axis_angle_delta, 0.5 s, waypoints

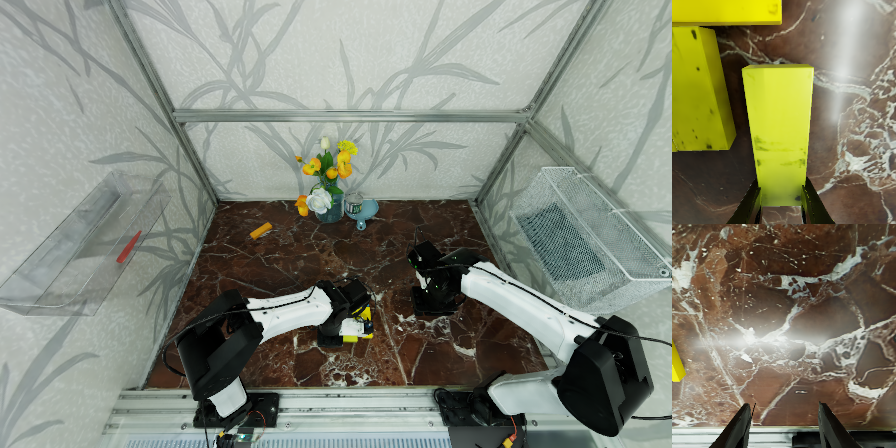R 214 -190 101, 0 0 -100, -1 -100 0, 51. L 173 74 25, -1 2 -100, -100 0 1, 27. Camera -49 58 796, 64 0 -77, 0 -100 0

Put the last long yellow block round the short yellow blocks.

right position: 0.0 0.0 0.0; gripper: 5.0
left position: 0.3 -0.3 -0.5; rotation: -0.76 -0.65 0.02 0.8; gripper: 1.6
